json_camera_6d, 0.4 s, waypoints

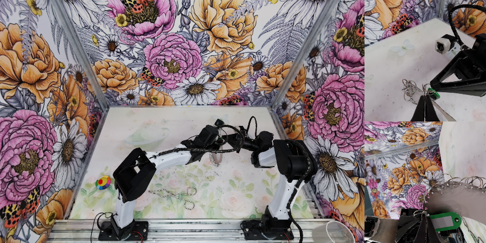R 212 80 897, -94 -26 21, -7 78 62, 1. L 173 79 880, 56 -18 81, 77 48 -42, 2. Camera 886, 0 -65 -76
{"right": {"position": [0.212, 0.080, 0.897], "rotation": [0.327, -0.572, 0.752, -0.071, 0.779, 0.623], "gripper": 0.001}, "left": {"position": [0.173, 0.079, 0.880], "rotation": [0.318, -0.857, -0.405, 0.768, 0.484, -0.420], "gripper": 0.002}}

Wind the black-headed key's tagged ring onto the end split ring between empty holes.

{"right": {"position": [0.213, 0.080, 0.898], "rotation": [0.326, -0.574, 0.751, -0.071, 0.777, 0.625], "gripper": 0.000}, "left": {"position": [0.172, 0.080, 0.882], "rotation": [0.327, -0.859, -0.393, 0.769, 0.484, -0.417], "gripper": 0.007}}
